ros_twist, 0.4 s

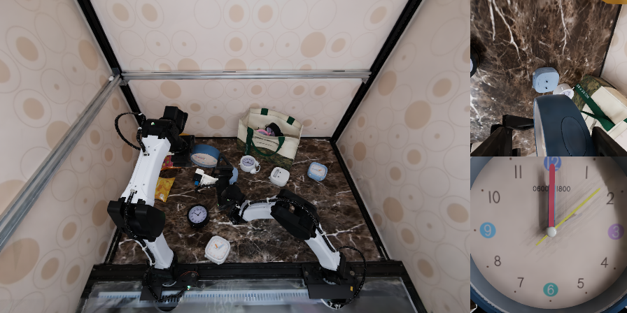R 383 122 242, 96 15 24, -19 -31 93, 78. L 376 233 282, 35 -19 -92, 93 -6 37, 77. Camera -123 68 882, 64 -2 -77, -1 -100 1

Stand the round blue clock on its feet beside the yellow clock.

right_twist: {linear: {x: 0.002, y: 0.023, z: -0.082}, angular: {x: -0.29, y: 0.11, z: 0.07}}
right_gripper: {position: 0.038}
left_twist: {linear: {x: 0.000, y: 0.002, z: 0.000}, angular: {x: -0.01, y: 0.01, z: 0.01}}
left_gripper: {position: 0.077}
